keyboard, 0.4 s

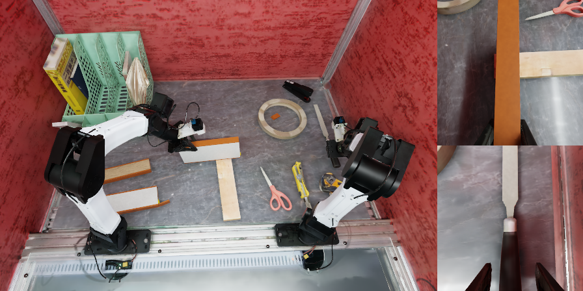R 468 813 503, 10 85 51, 99 -14 5, 42. L -81 735 462, 68 73 3, 6 -1 -100, 22. Camera 848, 1 85 53, 100 -1 0

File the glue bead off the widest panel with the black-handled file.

R> f9 L> x22
